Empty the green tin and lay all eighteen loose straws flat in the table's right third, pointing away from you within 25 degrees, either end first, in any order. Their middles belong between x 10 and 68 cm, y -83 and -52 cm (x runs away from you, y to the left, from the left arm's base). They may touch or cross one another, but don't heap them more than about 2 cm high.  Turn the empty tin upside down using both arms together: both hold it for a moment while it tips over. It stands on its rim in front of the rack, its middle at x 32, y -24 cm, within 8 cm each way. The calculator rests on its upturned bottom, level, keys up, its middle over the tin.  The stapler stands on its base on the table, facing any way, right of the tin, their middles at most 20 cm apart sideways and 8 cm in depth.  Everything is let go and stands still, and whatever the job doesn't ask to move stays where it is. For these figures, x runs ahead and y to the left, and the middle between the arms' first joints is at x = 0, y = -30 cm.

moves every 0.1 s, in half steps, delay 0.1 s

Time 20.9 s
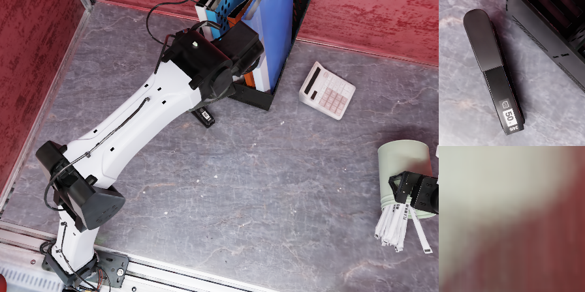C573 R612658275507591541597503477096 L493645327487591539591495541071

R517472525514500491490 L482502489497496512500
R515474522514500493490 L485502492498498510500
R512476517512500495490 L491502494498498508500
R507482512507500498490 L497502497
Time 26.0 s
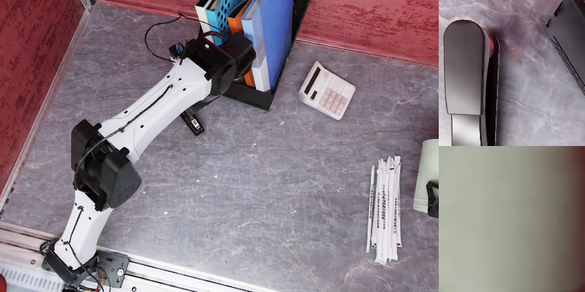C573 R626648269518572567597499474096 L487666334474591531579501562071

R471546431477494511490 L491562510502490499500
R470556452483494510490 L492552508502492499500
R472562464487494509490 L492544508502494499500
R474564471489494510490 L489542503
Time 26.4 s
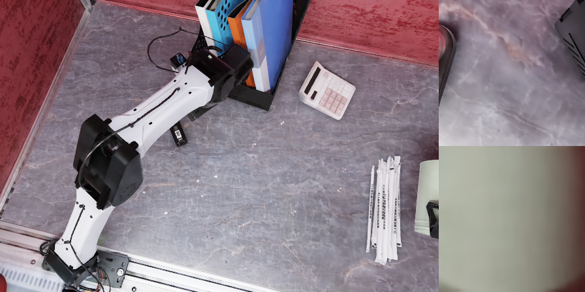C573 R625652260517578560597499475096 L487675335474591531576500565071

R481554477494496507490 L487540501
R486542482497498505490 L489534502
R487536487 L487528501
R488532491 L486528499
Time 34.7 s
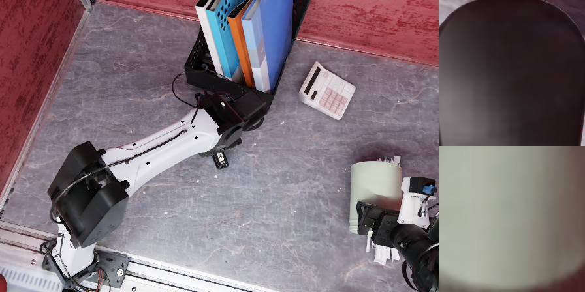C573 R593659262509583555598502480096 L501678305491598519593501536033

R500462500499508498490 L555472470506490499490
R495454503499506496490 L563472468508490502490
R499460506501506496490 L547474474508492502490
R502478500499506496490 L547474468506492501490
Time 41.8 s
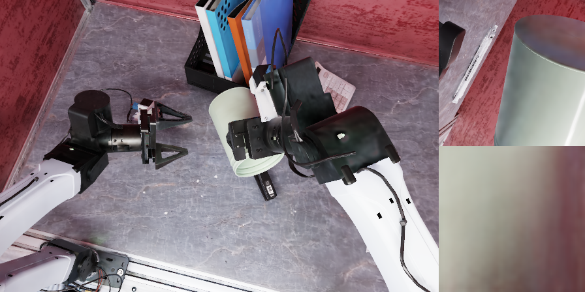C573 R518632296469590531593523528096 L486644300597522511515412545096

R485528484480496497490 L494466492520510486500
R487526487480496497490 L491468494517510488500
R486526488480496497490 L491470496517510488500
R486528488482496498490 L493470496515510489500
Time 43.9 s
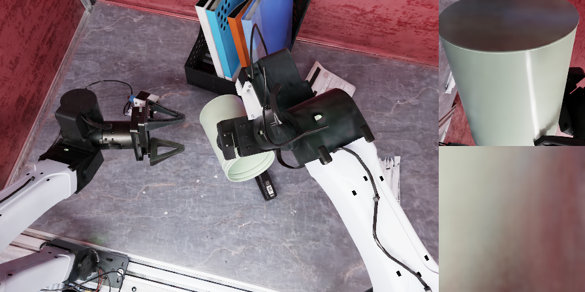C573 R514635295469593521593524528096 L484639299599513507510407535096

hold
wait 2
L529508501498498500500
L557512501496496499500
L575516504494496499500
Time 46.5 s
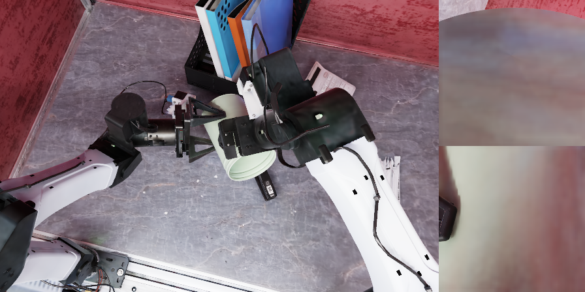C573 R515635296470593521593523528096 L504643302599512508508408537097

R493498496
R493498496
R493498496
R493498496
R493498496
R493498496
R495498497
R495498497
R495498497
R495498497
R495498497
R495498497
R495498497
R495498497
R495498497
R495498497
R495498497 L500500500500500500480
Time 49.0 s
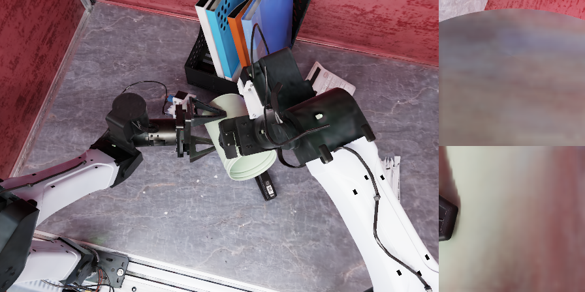C573 R515635296471593522593523528096 L505643302599512508508408537096

R498500491526500512490 L500490500526500510490
R500494490539498518490 L500478502540500514490
R498488489549496520490 L500468502550498516490
R495482497555494519490 L494462507555496517490
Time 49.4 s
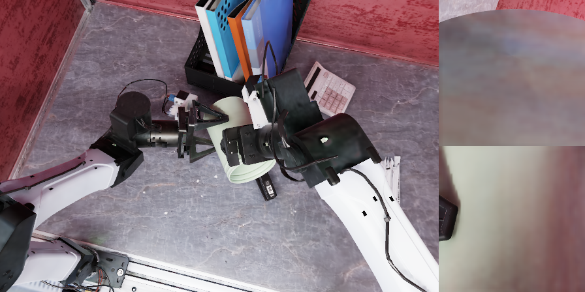C573 R516638294466589530593526528096 L505644301598517507515405529096

R491482502559494520490 L491462512557494518490
R491484504559496518490 L490462514560494516490
R491484504561496519490 L491462512560496516490
R491484504561496519490 L491458512562496517490
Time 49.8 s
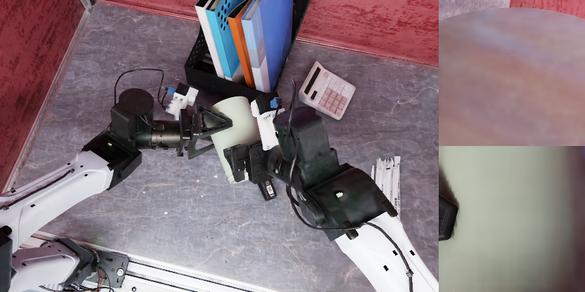C573 R517639292458575550590528534096 L506642300596525511524403506096

R490482506561496519490 L493458511562496517490
R490480506561496519490 L493456511562496517490
R492480506564498517490 L494456509564498515490
R492480506564498517490 L496454507564498515490
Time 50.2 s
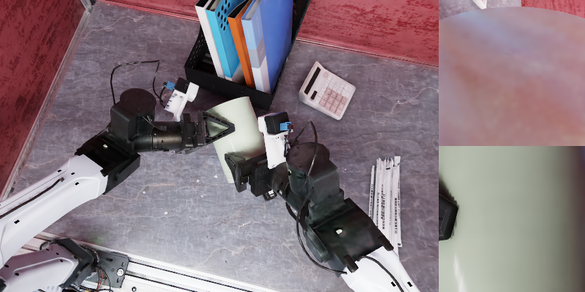C573 R517640291451557566587528541096 L506640300593531518534408483096

R493478504566500518490 L497452505566498516490
R495476505566500516490 L499450504566500516490
R495472505568500516490 L501448502569502514490
R497472505570502517490 L502446500569502514490
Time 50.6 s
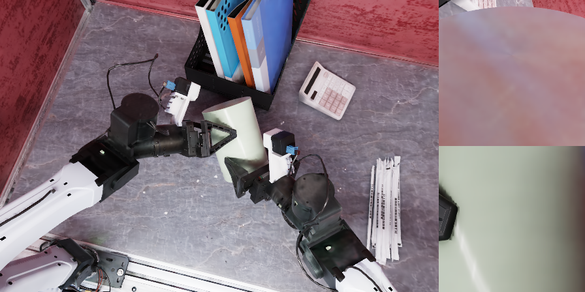C573 R517642291446534577584526548096 L505639300590536526544419462096

R495470505555502511490 L500452502553502509490
R498466501540502505490 L501458502538502503490
R500464500529502499490 L502460500525504498490
R500468498523502499490 L504464501519504496490
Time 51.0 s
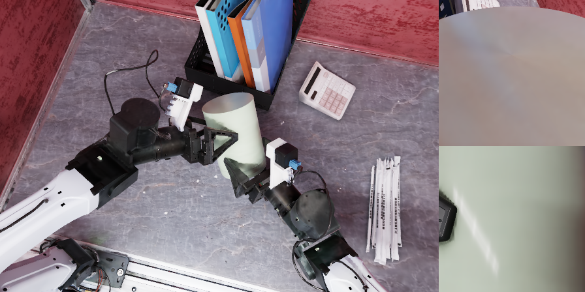C573 R516642292444517581582523552096 L505636300587537533549431447096

R500474498519502498490 L502472499515504495490
R499478496517502498490 L502476499514502495490
R499480496517502498490 L502476499513502497490
R499480496516502500490 L502476499511502497490
R499480496516502500514 L502478499511502497490
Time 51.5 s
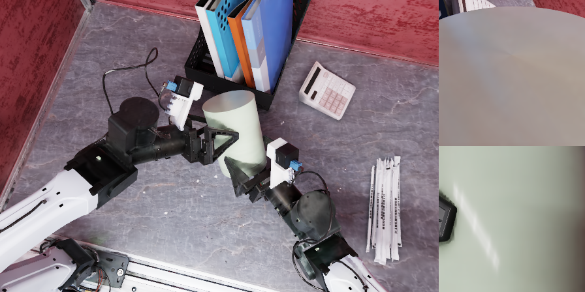C573 R516641292444515582582522552096 L505635300587536533549432446096

R499480496517502498500 L502478499511502497490
R499480496517502498500 L502478499511502497490
R499478496516502500500 L502478499512504495490
R499478496516502502500 L500478498510504494490
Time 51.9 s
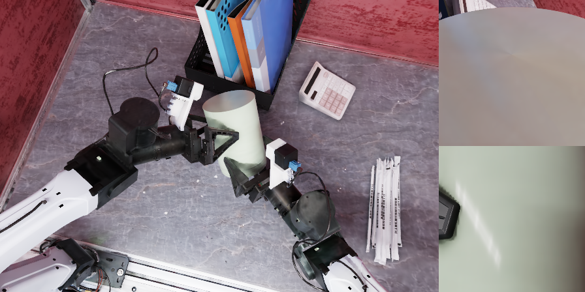C573 R516641292444515582583520553097 L505635300587536534549432445096

R499478496514502501500 L500478498510504494490
R515458479514502501500 L501478496510504494490
R532440460514502501500 L500478498510504494490
R530442460514502503500 L500478498510504494490
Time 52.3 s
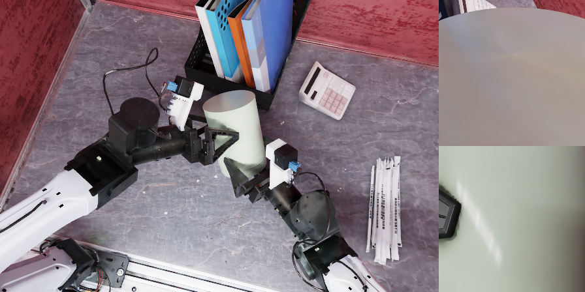C573 R516641291443515581582520554097 L505635300587536533549432445096

R551444461514506503500 L500478500510502494490
R579488472501516496500 L500478498510504494490
R607514474492524492500 L500480498507502496490
R625524483490528491500 L493490494515504499490
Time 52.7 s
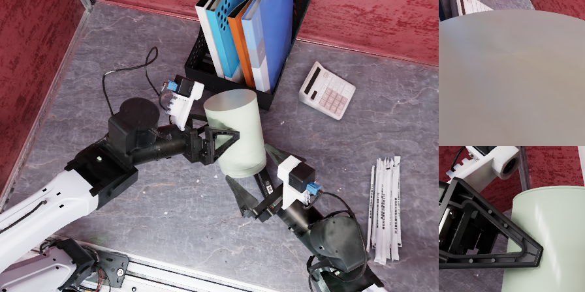C573 R517626281434504575574518564097 L506634301587535534549434443096

R628536490486528488500 L486498488523504506490
R622552496482528488500 L483508486529504509490
R607570526473530483500 L479520487528502513490
R597580552467534482500 L480526487529500515490
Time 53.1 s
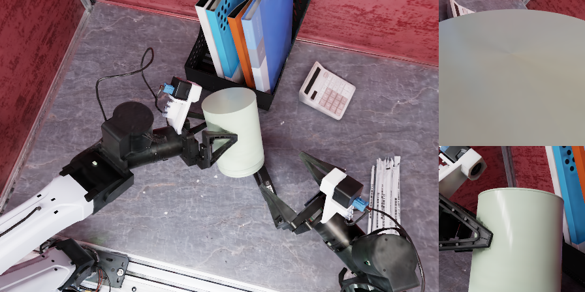C573 R532623276437504578577516562097 L504633299588532536548441435096

R591582575464536479500 L480528489529500515490
R594568586466538478500 L480524489532500514490
R599560585469540476500 L480522491532500514490
R602552582473540475500 L480522491534502514490
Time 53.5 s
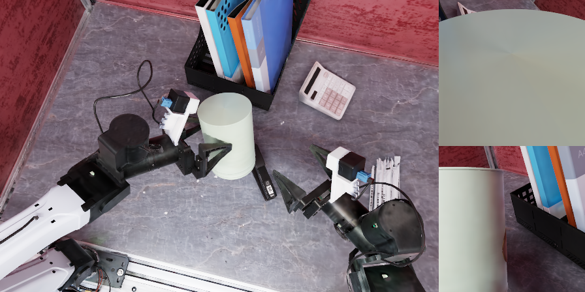C573 R539632285442521578581520555097 L501636298586532540551454427096

R602556580472542473500 L482520489534502514490
R605564579470542472500 L482522489534502514490
R609564578470542470500 L482522489532500514490
R615566577471544468500 L480522489532500514490
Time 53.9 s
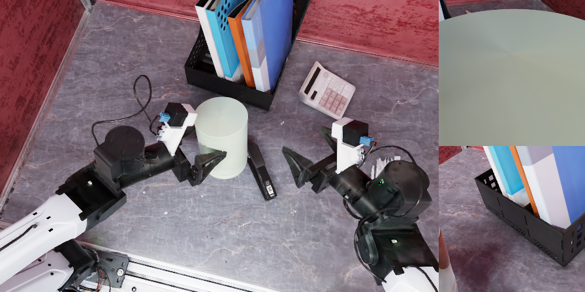C573 R546636297448535578585520548097 L499639296585531544552470420096

R618568576469546466500 L480520491534500514490
R619568572469546466500 L480520491534500514490
R621568570467544465500 L483540492530500511490
R626570567465546465500 L485560492526500510490
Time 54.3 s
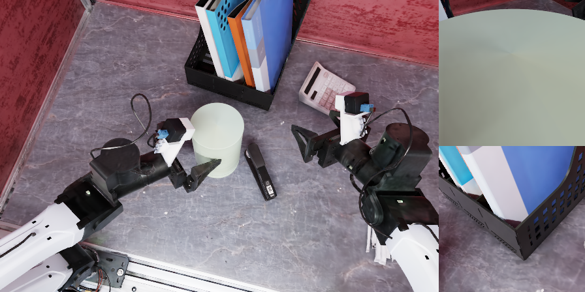C573 R553641309458548577591517539097 L496641294583529547553487416096

R627572563465544465500 L487574495522500509490
R609562536473540469500 L492554500515498508490
R606562528473538469500 L496536501510498502490
R604558523474536469500 L500520502509498498490
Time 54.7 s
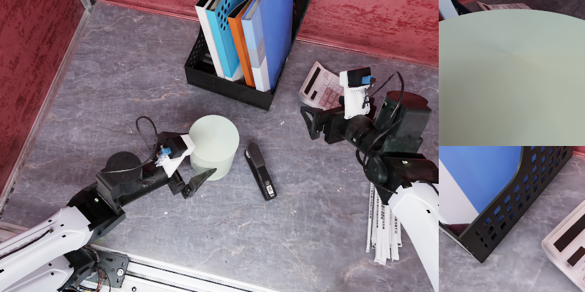C573 R561646319468559574594514530097 L494652293582530549552497415096

R606554532474536469500 L500528502
R605554527476536470500 L498540500
R601552516476534472500 L497536497
R594548510480532473500 L497528497
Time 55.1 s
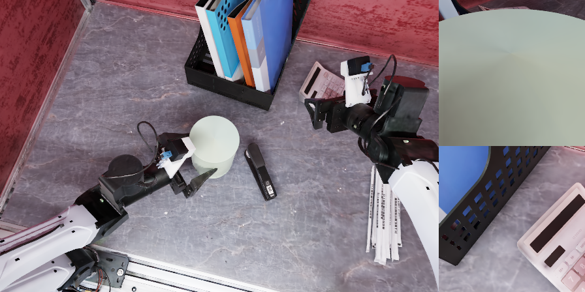C573 R565649325474565571596511525097 L494654293582527550552499415096

R592544504481532475500 L497522497
R585540498485530476500 L497526497
R582538493487528478500 L497532497
R578534492489526479500 L495538495
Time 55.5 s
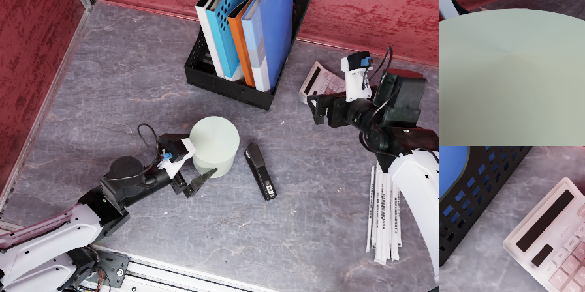C573 R567651327477568569597509523097 L495656294582525551552500415096

R578534494489526479500 L495538495
R578532494489526479500 L495530495
R576532493489526479500 L495522495
R569528494491524479500 L495518495
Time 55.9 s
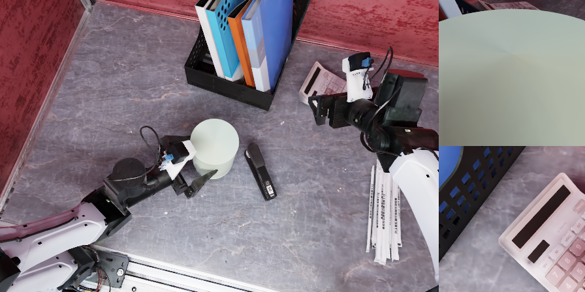C573 R569652327479570568597509521097 L495659294582526551552500415096

R550520496494520482500 L495518495
R533512498497514485500 L495522495495500503490
R525508498498510489500 L493524494495500505490
R517506498498508493500 L495522495495500505490
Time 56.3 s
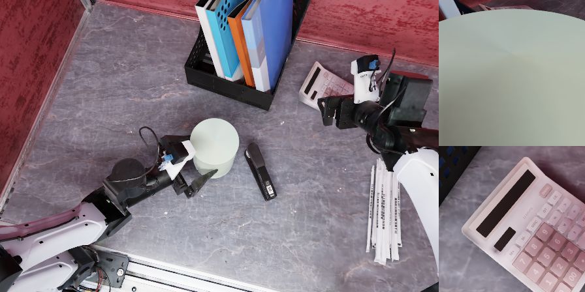C573 R575654327488573568599503514097 L495659294582525551552500415096

R509506498499504496500 L497514497
R502506499 L499508498
R500504498 L499508498
R499504498 L499508498
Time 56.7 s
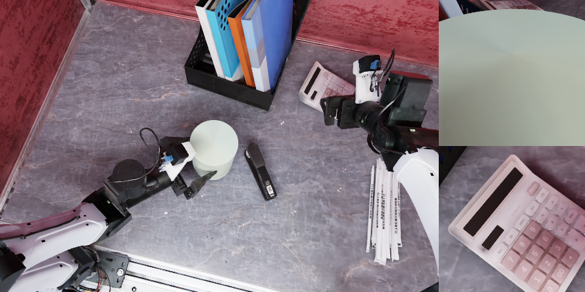C573 R577655327492573568599500511097 L494660293582526551552500415096

R499504498 L499508498
R496504499 L499508498
R498502500 L499508498
L499508498
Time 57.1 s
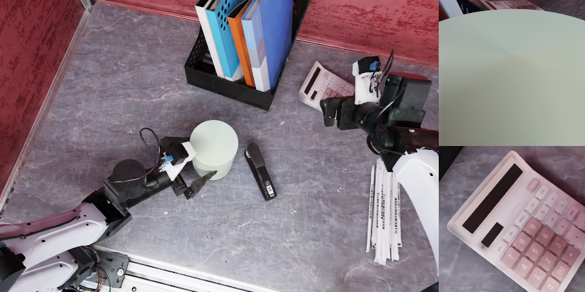C573 R577655326492574567599501511097 L494660293582526551552500415096

L499508498
R500496502 L499508498
R500496502 L499508498
R498496501 L499508498
R498496501 L498508500
L498506500
L498506500
L498506500
L498506500
L498506500
L498506500
R486510523500500500483 L498506500498498501514
R474522549500500500483 L498506500
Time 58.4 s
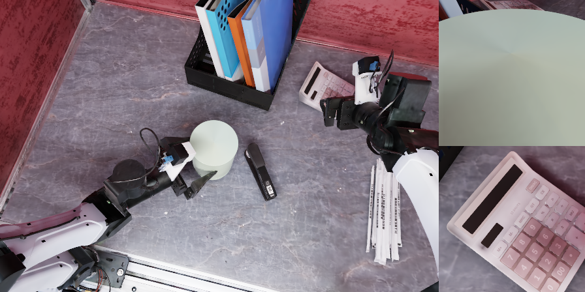C573 R577655326492573567599500511093 L494660293582526551553500415096

R464534572500502500491 L498506500
R456534582 L487488495
R456526582504506501500 L476470490503502495500
R461518583506506501500 L463460485506502493500
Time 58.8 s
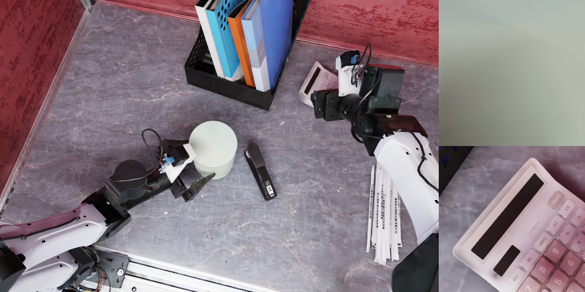C573 R571663335490575565599501514080 L493663292581531550553499415096

R468524581506508501500 L447446489506508491500
R474534576504508501500 L436448493505516495500
R478542567502508500500 L434454490503522497500
R485540552502506500500 L438460483500528498500
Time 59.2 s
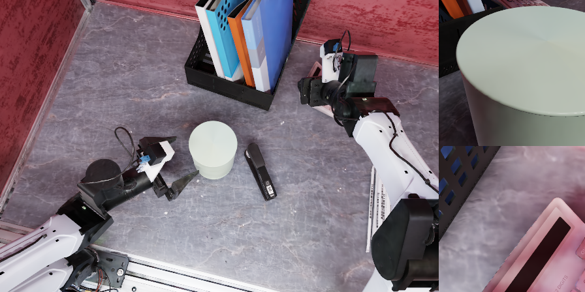C573 R566669347491574566599501513080 L482656293581527553555499416096

R490532541502506500500 L444460476500536500500
R494522534504506501500 L447452479500536498500
R494514532506504501500 L447438479505538495500
R493512529506504501500 L448438475505540495500
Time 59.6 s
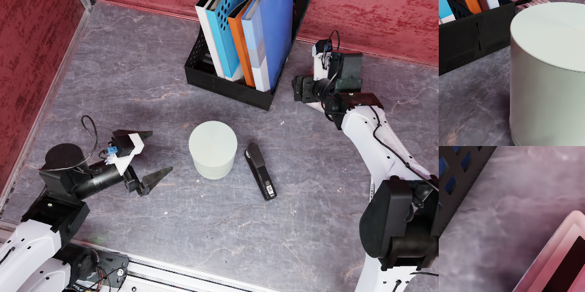C573 R565676352491575566599501512080 L469652294583529547550497413096

R493512527 L451444474505540495500
R492506523 L472454471506536493500
R494502517 L481462469504532493500
R492496515 L481466469504528493500
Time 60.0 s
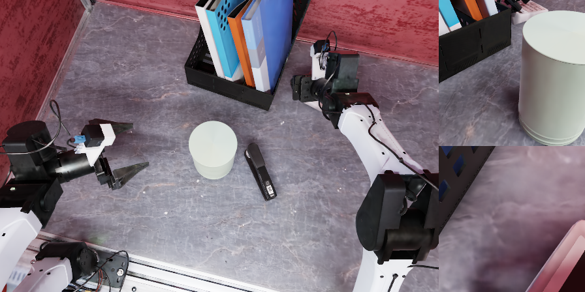C573 R565679354491574566599501512080 L460646295588529538541497409096

R492494515 L477460478508524492500
R493494513 L479460483510520492500
R493496513 L486464480508518492500
R494500509 L490466481508516492500
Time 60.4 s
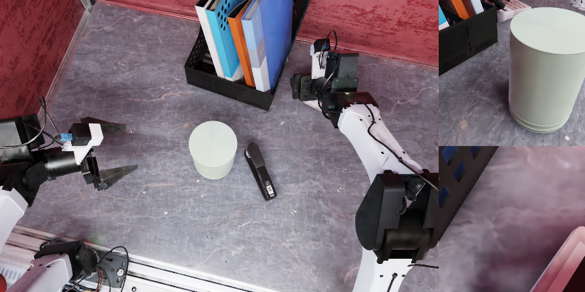C573 R565678355492574567599501512080 L455644293590530531533496406096

R497502503 L489464485509514490500
L491464487509512490500
L490462489509510490500
L492462492509508490500
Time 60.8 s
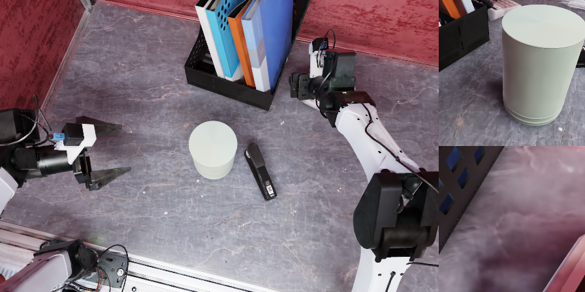C573 R564678355492573568599501511080 L453643292592530526528497404096

L496464493509506490500
L499468494507504489500
L503468497507502489500
L502468500507500489500
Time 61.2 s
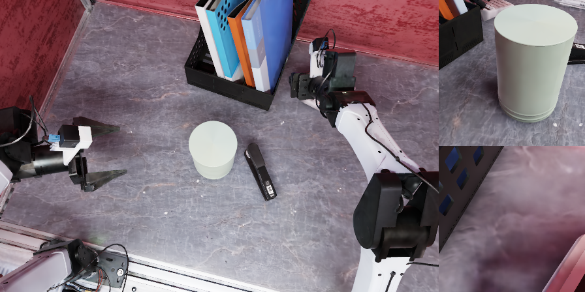C573 R564678355492573568599501510080 L452642291593530523525498403096

L501468504507498489500
L501468504507498489500
L499472504507498489500
L500478502504500493500
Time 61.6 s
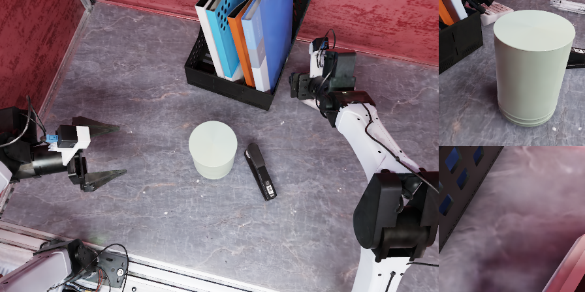C573 R564678356492573568599501510080 L452641291593528524525498403096

L500486500
L502494499
hold
L500504500
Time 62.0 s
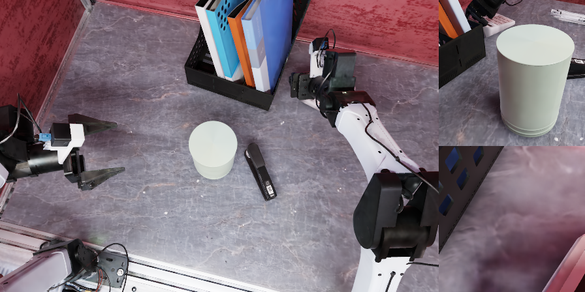C573 R564678356492573568599501510080 L452638292594524524525499403096

L500506500
L500506500
L500504500
L500504500
L500504500
L500504500
L500504500
L500504500
L500504500
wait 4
R502500500498484500500
R502500500498470500500
R498500500498456500500
R500500500500450500500
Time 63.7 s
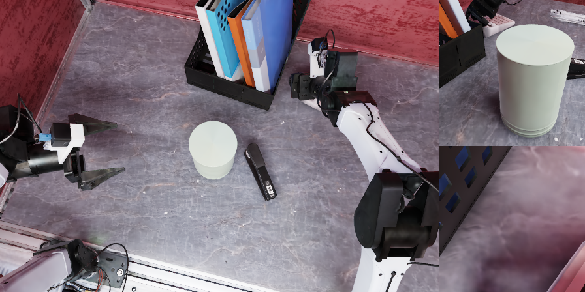C573 R564678356488573567599500517080 L452638292594524524525499403097

R499504494498444500500
R495506486498440500500
R502506476496438501500
R511506464496438501500
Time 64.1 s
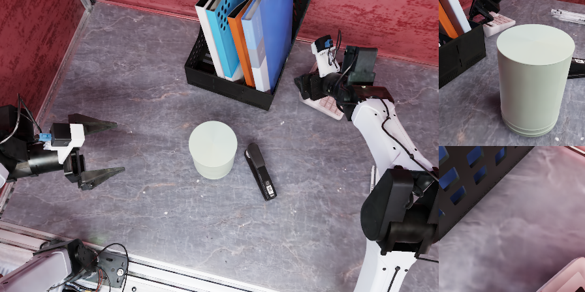C573 R567677356474572564592499539080 L452638292594524524525500403097

R525510457493438502500
R533516450493440502500
R537522449500446510500
R536526443506454518500
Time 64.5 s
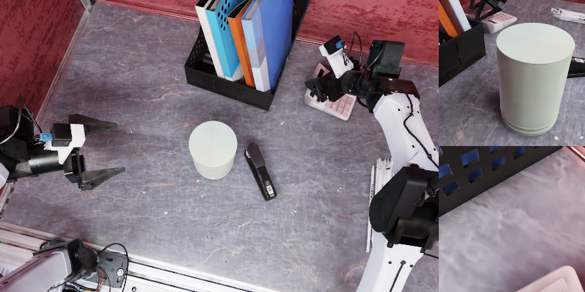C573 R573675354458570558579497561080 L452638292594525524525499403097

R534530444504456519500
R528524453506454520500
R519490457502462517500
R516454452501474515500
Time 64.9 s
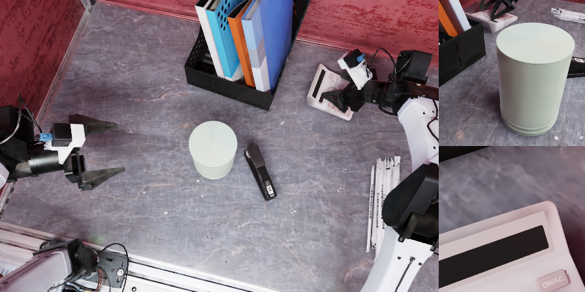C573 R583678349447566553570498572080 L452638292594525524525499403097

R503428443497490505500
R497416444497504497500
R485412451499518485500
R484410472506528477500
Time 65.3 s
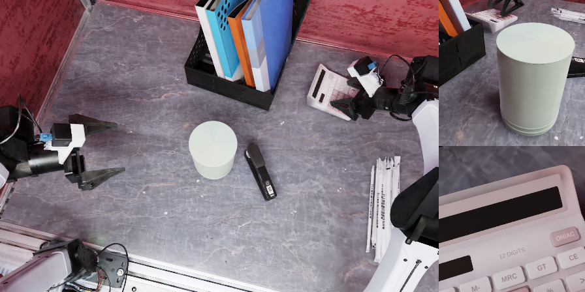C573 R587676341443567548566502575080 L452638292594525524525499403097

R480424489507534469500
R480444497506538468500
R486458497504542468500
R494460492502546467500
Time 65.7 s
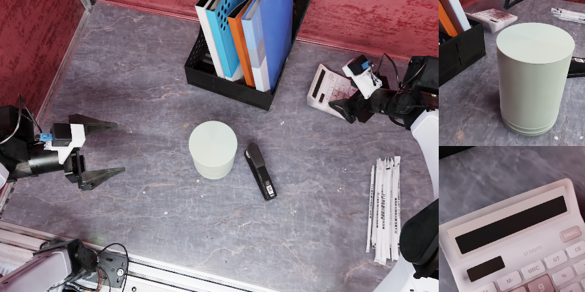C573 R583668337461574555575491566080 L452638292594525524525499403097

R499454494504548466500
R499446494506550466500
R500446492506550466500
R501448488506550466500
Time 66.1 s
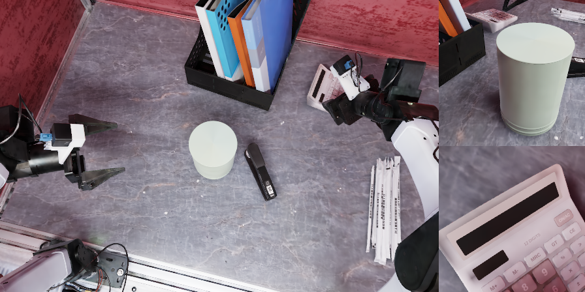C573 R580666335485579559583478551080 L452638292594525524525499403097

R502450484504550466500
R503452480504550466500
R502452476504550466500
R503452470502550466500
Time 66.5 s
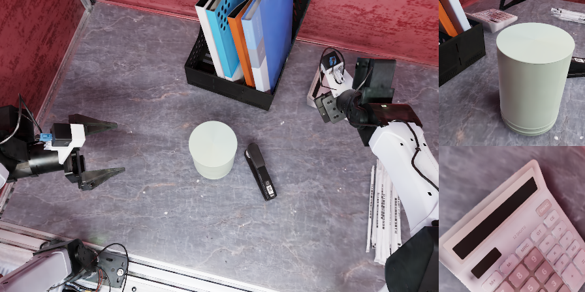C573 R577663335507579560586465536080 L452638292594525524525499403097

R506452466500552467500
R506446466502552466500
R511448478504540474500
R517466481502528482500
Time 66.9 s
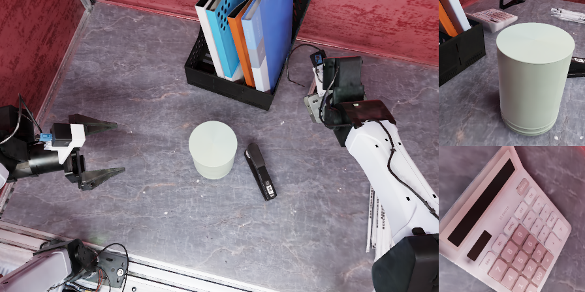C573 R573658332534576556585450517080 L452638292594525524525499403097

R523486483498518489500
R517492488498512493500
R513492491499510496500
R510492492499508498500
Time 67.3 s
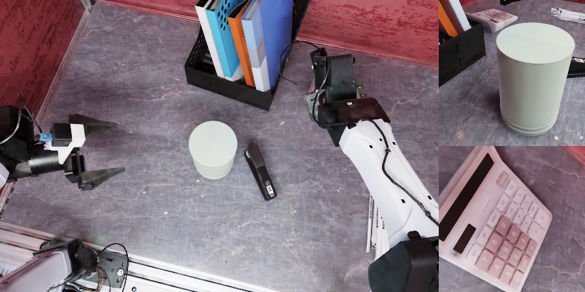C573 R574656330541573554583445511080 L452638292594525524525499403097

R507492496
R504494499
hold
hold
